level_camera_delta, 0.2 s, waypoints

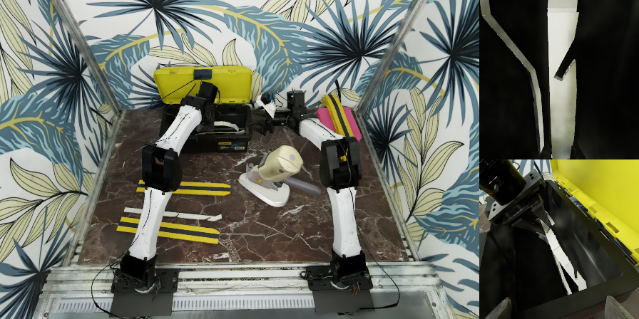R 60 749 699, -93 29 24, 27 4 96, 76. L -123 798 717, -1 87 49, -2 -49 87, 14. Camera 891, 1 83 56, 100 -1 0

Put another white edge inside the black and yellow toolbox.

R501513500497502497500 L499495505503499500486
